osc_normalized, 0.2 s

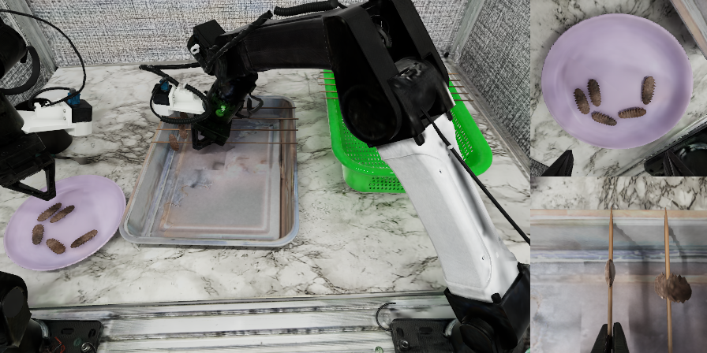R 369 108 47, 0 53 -85, 100 -4 -3, 2. L 203 316 130, -1 0 -100, -70 -71 0, 67. Camera -124 -39 500, 66 2 -75, 0 -100 -2

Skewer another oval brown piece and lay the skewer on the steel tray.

[0.004, -0.002, 0.004, 0.000, 0.000, 0.000, 1.00, 0.000, 0.000, 0.000, 0.002, -0.004, 0.000, -0.49]
